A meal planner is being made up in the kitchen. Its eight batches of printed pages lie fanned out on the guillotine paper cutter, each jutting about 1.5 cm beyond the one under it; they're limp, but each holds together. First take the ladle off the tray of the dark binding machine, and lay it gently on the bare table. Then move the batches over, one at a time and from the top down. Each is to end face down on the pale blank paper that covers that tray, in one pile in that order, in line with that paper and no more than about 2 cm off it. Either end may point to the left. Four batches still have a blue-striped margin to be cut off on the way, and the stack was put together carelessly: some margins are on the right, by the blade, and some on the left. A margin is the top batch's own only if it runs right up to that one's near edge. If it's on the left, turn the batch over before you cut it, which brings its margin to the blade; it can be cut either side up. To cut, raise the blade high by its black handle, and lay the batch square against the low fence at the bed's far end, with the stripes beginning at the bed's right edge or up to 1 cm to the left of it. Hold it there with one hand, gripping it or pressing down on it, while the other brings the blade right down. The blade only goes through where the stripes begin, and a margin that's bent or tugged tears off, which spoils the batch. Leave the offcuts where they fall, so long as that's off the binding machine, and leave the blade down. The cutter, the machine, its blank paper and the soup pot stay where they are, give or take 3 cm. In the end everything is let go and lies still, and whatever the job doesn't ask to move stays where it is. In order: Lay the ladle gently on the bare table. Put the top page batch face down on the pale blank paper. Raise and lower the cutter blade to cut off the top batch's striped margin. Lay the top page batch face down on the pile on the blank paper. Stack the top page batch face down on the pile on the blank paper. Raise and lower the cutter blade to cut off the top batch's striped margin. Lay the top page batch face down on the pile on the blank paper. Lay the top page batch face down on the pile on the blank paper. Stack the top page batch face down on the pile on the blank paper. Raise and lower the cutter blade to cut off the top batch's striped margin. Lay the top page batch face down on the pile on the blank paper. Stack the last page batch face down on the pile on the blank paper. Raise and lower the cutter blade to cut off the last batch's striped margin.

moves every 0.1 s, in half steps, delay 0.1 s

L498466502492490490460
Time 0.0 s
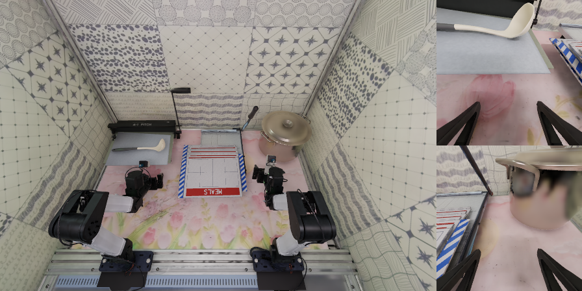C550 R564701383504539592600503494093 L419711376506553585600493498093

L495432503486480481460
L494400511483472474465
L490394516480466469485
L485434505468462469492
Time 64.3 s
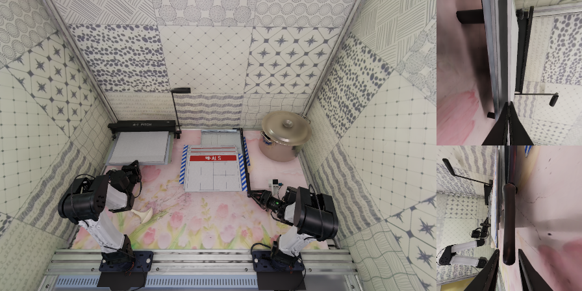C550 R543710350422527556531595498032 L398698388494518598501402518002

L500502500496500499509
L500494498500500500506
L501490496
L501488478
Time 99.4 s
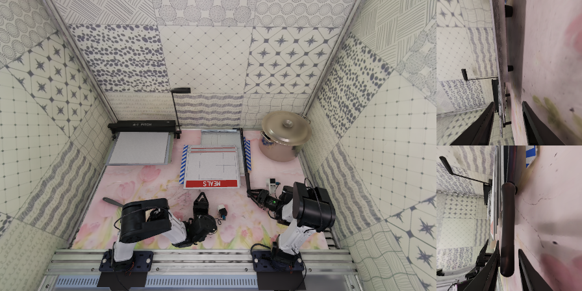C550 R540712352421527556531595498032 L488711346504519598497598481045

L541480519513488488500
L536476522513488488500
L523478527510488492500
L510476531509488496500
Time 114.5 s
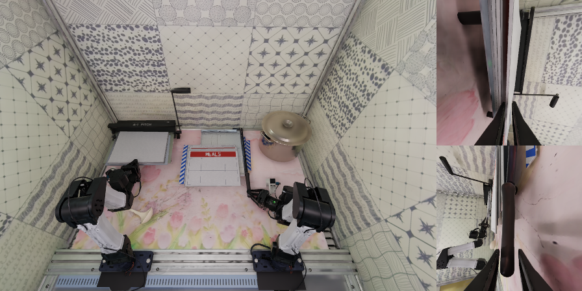C550 R540712352421527556531595498032 L397698388494521598500402521011

L501490478
L502488462
L519484441502500500535
L532478433502500500535
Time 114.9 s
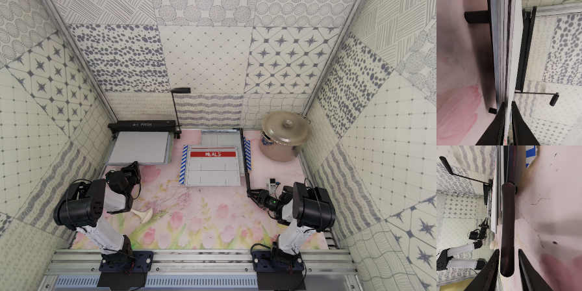C550 R540712352421527556531595498032 L399700382495525597499403525026

L536456446510498500519
L551450464514498501500
L558458475513498499500
L568468478511496498500
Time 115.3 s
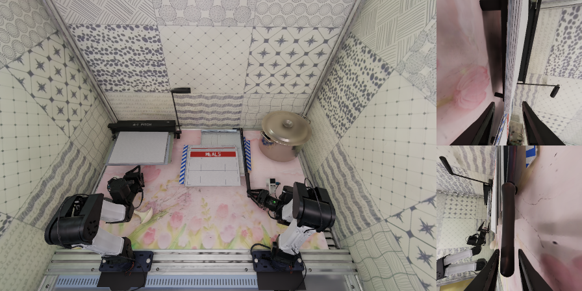C550 R540712352421527556531595498032 L409698374501526597498403526045

L542468484511492498500
L540466486513490499500
L542466486513488497500
L561464484513490497500
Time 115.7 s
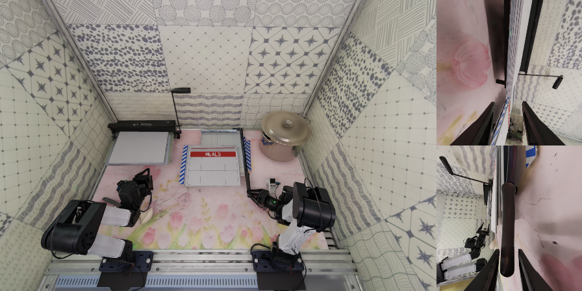C550 R540712352421527556531595498032 L421699371505527596498404527045

L541464488513490497500
L534464485515484497500
L539464482515484497500
L556464475515486497500
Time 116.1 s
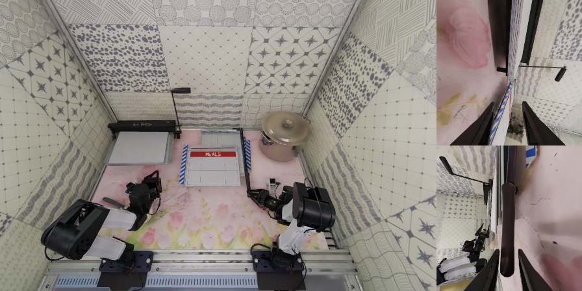C550 R540712352421527556531595498032 L433698367507527596499404527045

L536466483513484497500
L530466482513480497500
L539466482513480497500
L556466475515484495500
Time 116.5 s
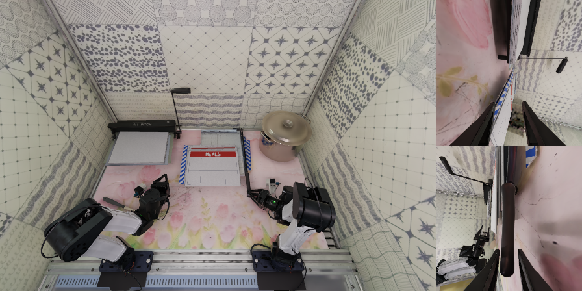C550 R540712352421527556531595498032 L443698362507527596500404527045

L538468483513482495500
L534470485513480495500
L541468482514480493500
L559474473514484493500
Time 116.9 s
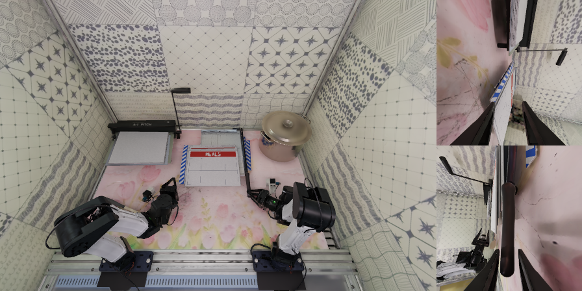C550 R540712352421527556531595498032 L453698357506525597501403525045

L541476480512484492500
L538482483512482492500
L544486483512482492500
L562494478512486492500
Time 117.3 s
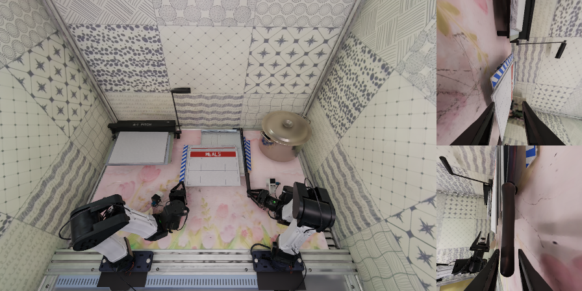C550 R540712352421527556531595498032 L463699353505523597501403523045

L546490483510486492500
L540496492509486494500
L545506499509486496500
L562520499508488500500
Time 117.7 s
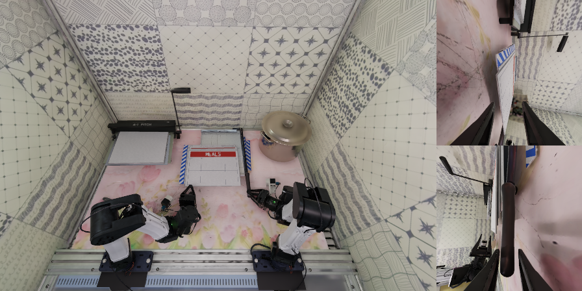C550 R540712352421527556531595498032 L473702350504522598502402522045

L546510497509490498500
L547504500511490496500
L551504502511490496500
L563508503511490496500
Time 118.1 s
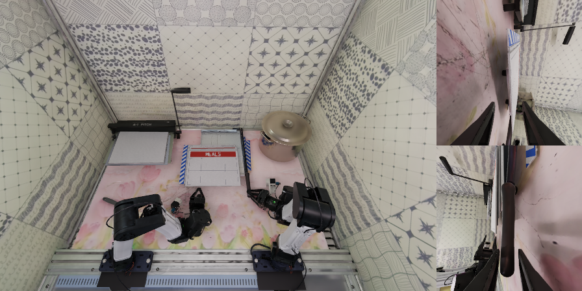C550 R540712352421527556531595498032 L483708350503521598505402521045

L564502507512492492500
L554494513510490490500
L544490515510490490500
L530484523508490489500
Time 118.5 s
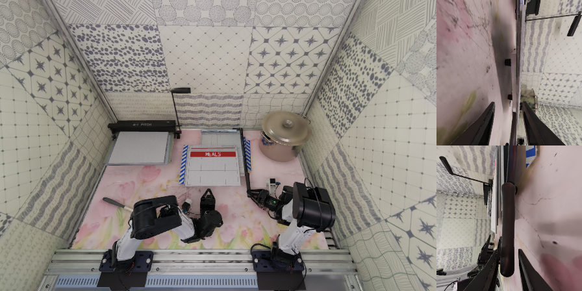C550 R540712352421527556531595498032 L494712352504519598503402519045

L517482526506490491500
L509482526504490491500
L504484521504492493500
L500488520503494495500
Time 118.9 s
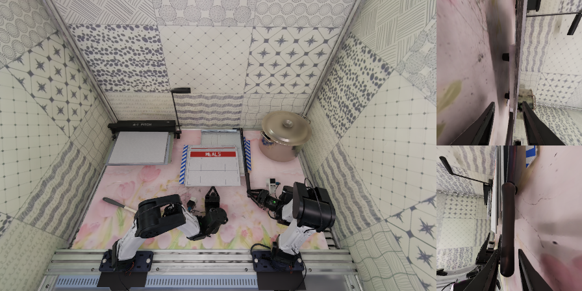C550 R540712352421527556531595498032 L497711355503518598499402518045

L498490518503496496500
L499490522503496496500
L501486523503496496500
L503484523505496497500
